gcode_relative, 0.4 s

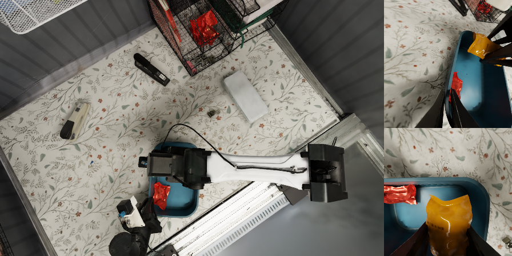R 256 50 80, 18 23 -96, 79 -61 0, 48. L 196 184 69, 58 -47 -66, -35 -88 32, 9. Camera 231 -6 774, 13 -9 -99, -55 -84 0

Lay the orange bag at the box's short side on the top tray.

T1 G91 G1 X2.8 Y3.7 Z10.0 A0.6 B-0.7 C0.0 S43.0
T2 G91 G1 X0.0 Y0.0 Z0.0 A0.0 B0.0 C0.0 S5.3
